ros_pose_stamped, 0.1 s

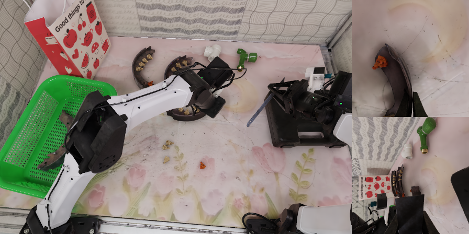R 377 -303 138, 70 55 -46, -20 -46 -86, 26. L 380 -126 44, 30 -30 -90, -66 -75 3, 6. Camera -3 -23 711, 45 2 -89, 1 -100 -2
right_pose: {position: {x: 0.3772, y: -0.3031, z: 0.1380}, orientation: {x: -0.807, y: 0.277, z: -0.280, w: 0.440}}
right_gripper: {position: 0.0255}
left_pose: {position: {x: 0.3800, y: -0.1258, z: 0.0440}, orientation: {x: 0.914, y: -0.341, z: 0.199, w: 0.091}}
left_gripper: {position: 0.0058}

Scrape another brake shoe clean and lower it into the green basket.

right_pose: {position: {x: 0.3772, y: -0.3031, z: 0.1378}, orientation: {x: -0.807, y: 0.278, z: -0.279, w: 0.440}}
right_gripper: {position: 0.0000}
left_pose: {position: {x: 0.3297, y: -0.1050, z: 0.1118}, orientation: {x: 0.815, y: -0.517, z: 0.219, w: 0.141}}
left_gripper: {position: 0.0000}
